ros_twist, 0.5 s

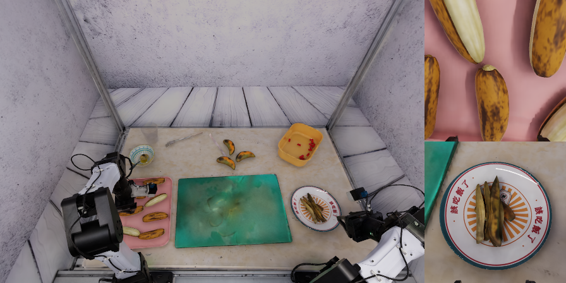R 167 -376 166, 64 17 -75, 26 -96 1, 40. L 256 387 78, -3 0 -100, -96 -27 3, 51. Camera -133 63 888, 66 1 -75, 0 -100 -1

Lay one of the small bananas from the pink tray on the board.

right_twist: {linear: {x: 0.000, y: 0.000, z: 0.000}, angular: {x: 0.00, y: 0.00, z: 0.00}}
right_gripper: {position: 0.040}
left_twist: {linear: {x: 0.002, y: -0.007, z: -0.064}, angular: {x: -0.01, y: 0.00, z: 0.02}}
left_gripper: {position: 0.052}
